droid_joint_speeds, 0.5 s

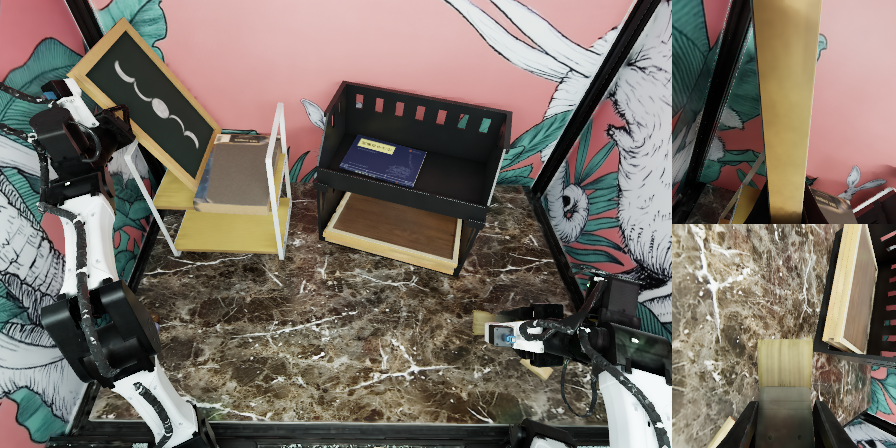R joints -18 47 52 -68 -33 -105, 197 -268 196, 52 41 -75, 83 -4 55, 37. L joints 26 106 105 -2 27 -26, 537 485 418, 100 -1 -4, 1 -88 47, 14. Camera -120 52 880, 63 0 -77, 1 -100 0

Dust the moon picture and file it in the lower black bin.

[0.00, 0.00, 0.00, 0.00, 0.00, 0.00, 1.00, 0.00, -0.07, 0.10, -0.20, -0.01, -0.12, 1.00]
